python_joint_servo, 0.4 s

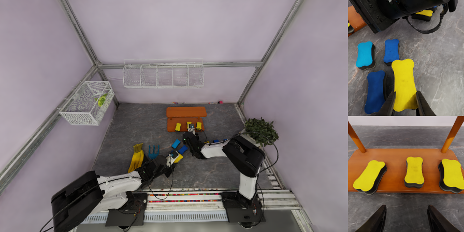R joints 43 113 50 25 34 25, 397 -56 45, 86 4 -50, 3 -100 -3, 59. L joints -53 72 14 21 -2 0, 191 55 57, 50 -63 -60, -79 -62 -1, 29. Camera -47 57 794, 64 -1 -77, -1 -100 0
right.servo_j([0.758, 1.979, 0.879, 0.443, 0.597, 0.437])
right.gripper.move(0.059)
left.servo_j([-0.922, 1.248, 0.248, 0.369, -0.036, 0.005])
left.gripper.move(0.029)

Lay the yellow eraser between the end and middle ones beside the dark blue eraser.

right.servo_j([0.767, 2.002, 0.889, 0.429, 0.665, 0.481])
right.gripper.move(0.060)
left.servo_j([-0.935, 1.213, 0.224, 0.385, -0.020, 0.016])
left.gripper.move(0.015)
